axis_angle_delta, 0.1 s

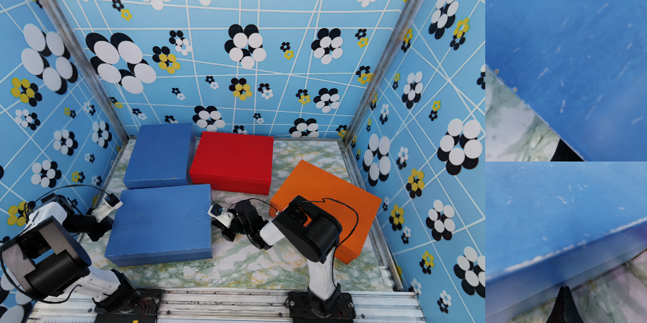R 257 52 42, 28 84 -47, 95 -31 1, 0. L 226 410 84, 36 -35 -87, -64 -77 4, 0. Camera -120 -68 873, 64 2 -77, 2 -100 -1

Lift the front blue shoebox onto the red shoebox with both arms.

right position: -2.4 -2.4 1.7; rotation: 0.44 -0.15 0.88 6.6
left position: -0.4 -7.1 0.8; rotation: -0.94 -0.33 -0.13 18.5; gripper: 0.0
